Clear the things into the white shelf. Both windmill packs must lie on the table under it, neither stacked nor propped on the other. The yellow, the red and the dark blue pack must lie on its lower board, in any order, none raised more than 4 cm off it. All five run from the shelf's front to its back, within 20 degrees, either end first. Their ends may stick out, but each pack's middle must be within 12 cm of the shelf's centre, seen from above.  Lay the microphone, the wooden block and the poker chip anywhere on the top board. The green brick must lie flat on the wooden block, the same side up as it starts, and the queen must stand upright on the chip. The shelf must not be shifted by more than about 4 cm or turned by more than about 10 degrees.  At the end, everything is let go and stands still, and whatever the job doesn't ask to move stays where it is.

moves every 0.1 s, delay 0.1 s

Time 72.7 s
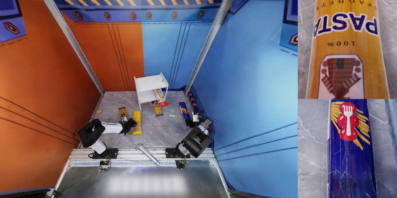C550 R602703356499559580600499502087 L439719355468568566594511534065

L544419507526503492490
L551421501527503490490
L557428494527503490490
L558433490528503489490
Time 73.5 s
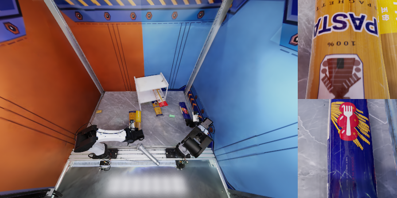C550 R602703356499559580600499502087 L464709333486569571599514506065

L574448524527506482490
L577448534527506481490
L575449546527504480490
L574449554526502479490
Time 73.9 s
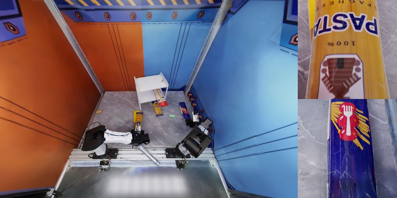C550 R602703356499559580600499502087 L478710330494569572599514494065

L566449569526496479490
L561449578526492479490
L553450587526488480490
L547451590526485480490
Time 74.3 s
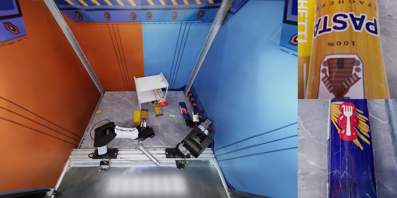C550 R602703356499559580600499502087 L488714344495567574599514494065

L541450590526483481490
L537450589526482482490
L536448586527482483490
L535448582527482485490
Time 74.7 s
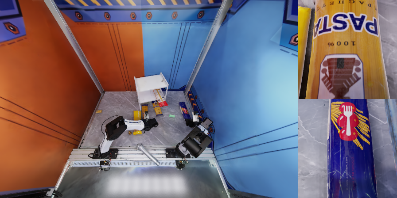C550 R602703356499559580600499502087 L494719365487566574599512507065

L531450575527483487490
L527453569527484488490
L518466555523487491490
L511479544518490493490
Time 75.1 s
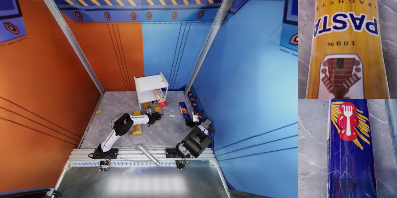C550 R602703356499559580600499502087 L500721381481564575598509517065

L506490532514493495490
L504502525510495497490
L503501521509496498490
L503501520509497498490
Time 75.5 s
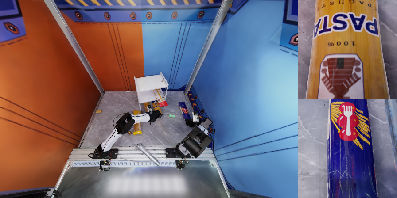C550 R602703356499559580600499502087 L501722386480563575598506521065

L502500518509497499490
L502500518509497499490
L502500518509497499490
L502500518509497499490
L502500516508497499490
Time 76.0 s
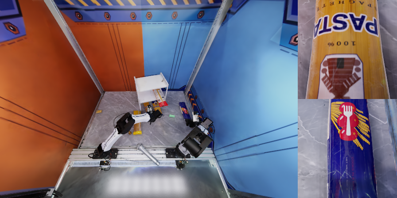C550 R602703356499559580600499502087 L502722387480562576597504522065

L500500511506498500490
L499500507504499501490
L499500504504499501490
L499500504503499501490
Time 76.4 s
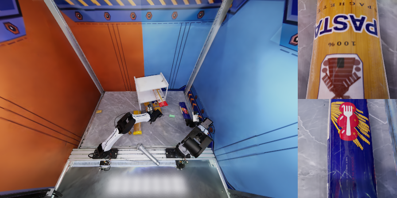C550 R602703356499559580600499502087 L502722389480559578597503523065

L499500504503499501490
L499500504503499501490
L499500504503499501490
L499500504503499501490
L499500503503499501490
L499500503503499501490
L499500503503499501490
L499500503503499501490
L499500503503499501524
L499500503503499501524
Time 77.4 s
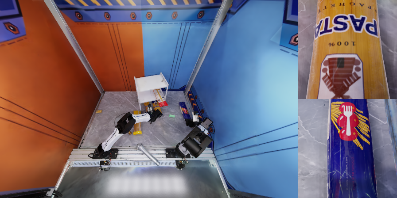C550 R602703356499559580600499502087 L502722390480559578597503523065

L499500503503499500521
hold
hold
hold
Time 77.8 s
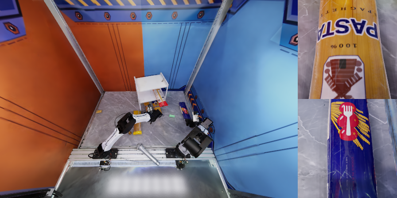C550 R602703356499559580600499502087 L502722391478557580597503524087

R501506509 L501497495
R501511518500498500500 L502492492
R502521531 L503487487
R502528540500497501500 L505482483
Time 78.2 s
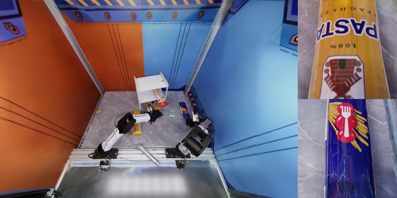C550 R603705358498560580600499503087 L502722391478556580597502524087

R506525541 L507473475
R510520539503500497500 L507464469
R511515532505501496500 L509453463
R509514527504501496500 L512444460
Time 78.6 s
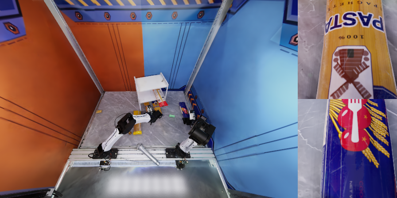C550 R601717367494562578600502506087 L501722387476557579597506525087

R508513521504501497500 L505438465502501495500
R506511518503501498500 L497433472504500492500
R506508515503500498500 L480432480505499490500
R504507513503500498500 L469433487506499489500
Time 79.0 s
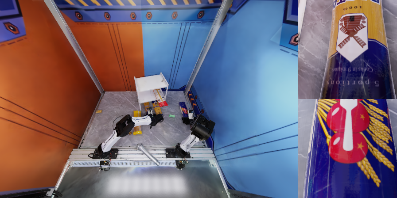C550 R602722370495561579600501506087 L500717375475560576597514521087

R503505511 L455434489506500488500
R501504508 L447436492506501488500
R500504506 L444436493506502487500
R500504505 L447435494507503486500
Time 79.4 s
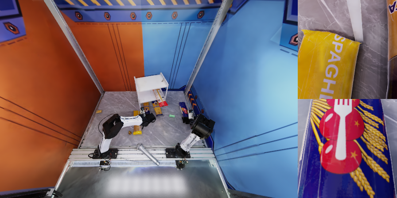C550 R603722372497559580600498505087 L478709369472563573596517522087

R499504505 L448438494508504486500
R499504505 L447442495508505487500
R499504504 L445445494507506488500
R499504502 L445446495507506489500
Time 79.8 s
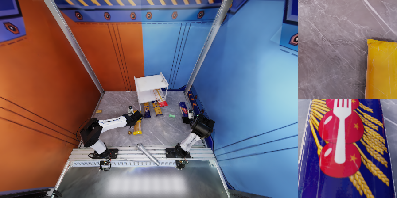C550 R604722373497559581600498505087 L454699365475565571597513522087

R499504501 L445446494507507490500
R498504499 L444448494507508491500
R498504499 L443452492506509493500
R498504498 L442455490505510494500
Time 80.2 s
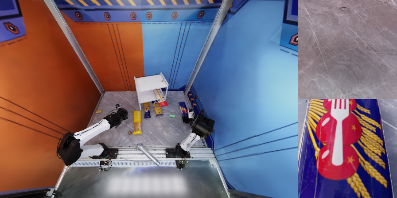C550 R604722374497558581600498505087 L429689362478567571597507523087

R498504498 L448458489505511496500
R498504498 L454460490505512497500
R498504498 L468465492505513497500
R498503498 L479465496507513498500
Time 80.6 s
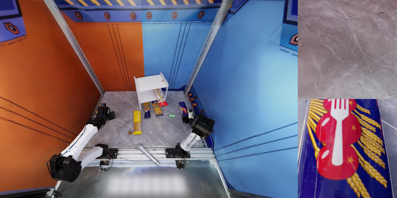C550 R604722374497558581600498505087 L406683357480571567597504524087

R498503497 L491461501510513498500
R498503497 L496456505513512499500
R498503497 L503455508515509500500
R498503498 L506457509516507500500
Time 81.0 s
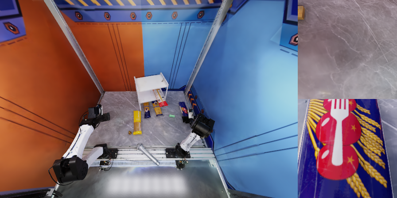C550 R604722374497558581600498505087 L398684354486576563598502519087

R498503498 L508458509516506501500
R498503498 L507458510516504501500
R498503498 L505458510516502501500
R498503498 L504458510516502501500
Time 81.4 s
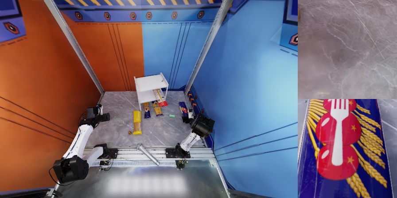C550 R604722374497558581600498505087 L399683354490576564599501514087

R498503498 L503462509515501501500
R498503498 L503473507511501501500
R498503498 L502487505506500500500
R498503498 L501496503
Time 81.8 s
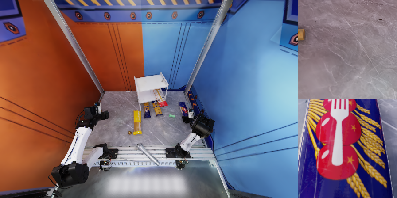C550 R604722374497558581600498505087 L399674356489568573599501514087

R498503498
R498503498
R498503498
R498503498
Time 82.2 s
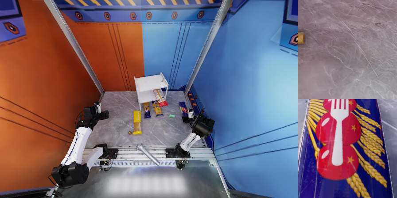C550 R604722374497558581600498505087 L400673356489567574599501514087

R498503498
R498503498498500501460
R498503498498500501460
R499503497498500501460
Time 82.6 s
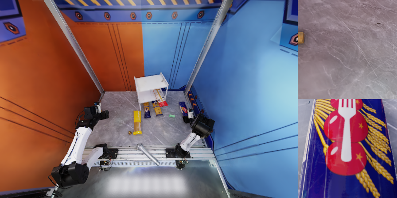C550 R603722374496558581600498507066 L400673356489567574599500514087

R501503496498501501460
R501503497499501501460
R501502497499501501460
R501502497
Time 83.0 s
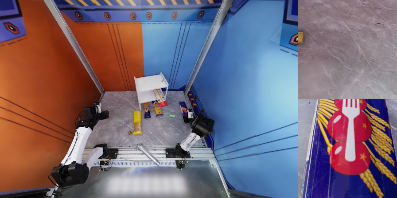C550 R603722375496558581600498507061 L400673356489567574599500514087

R501502497
R502487503503500499490
R503473508507499497490
R503452512511497495490
R503432515514497493490
R495414512515497492490
R490398512518497491490
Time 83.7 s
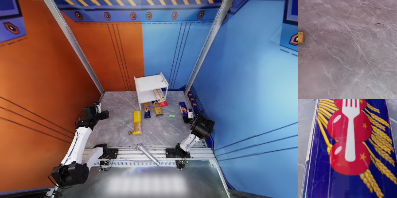C550 R601720372495562578600501506061 L400673356489567574599500514087

R478386510522496490490
R467380509525494489490
R459383504524493490490
R455389498523492492490
